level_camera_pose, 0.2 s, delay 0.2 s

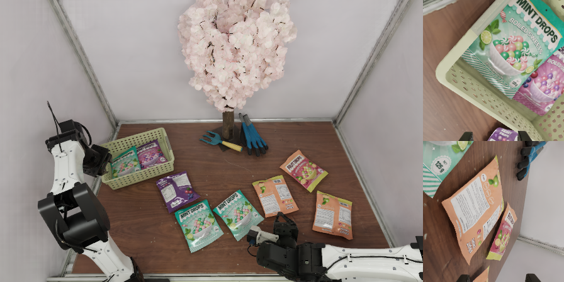R 213 778 301, 6 44 90, 0 -90 44, 43. L -403 719 488, 8 94 34, 34 -34 88, 34. Camera 882, -2 76 64, 100 2 0
R553694325506544590500410544043 L399680372508594534534466588034

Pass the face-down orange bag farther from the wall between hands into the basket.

R555709330508543590503410543044
